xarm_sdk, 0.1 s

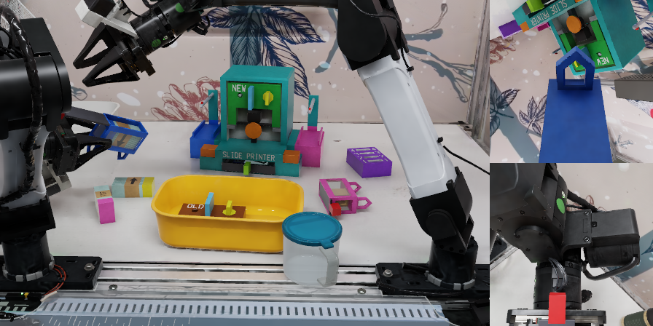R 154 237 273, -27 83 -48, 72 51 47, 41. L 215 247 141, 63 -76 -12, 73 54 42, 34. Camera -704 -27 467, 93 2 -37, 3 -100 0
right.set_servo_cartesian([153.5, 237.0, 273.1, 136.0, -47.7, 160.6])
right.set_gripper_position(366)
left.set_servo_cartesian([214.8, 246.9, 141.3, 106.3, 63.8, 54.4])
left.set_gripper_position(303)

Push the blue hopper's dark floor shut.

right.set_servo_cartesian([153.3, 244.3, 249.7, 138.9, -48.4, 159.4])
right.set_gripper_position(365)
left.set_servo_cartesian([215.8, 247.3, 141.6, 106.2, 63.2, 54.2])
left.set_gripper_position(180)
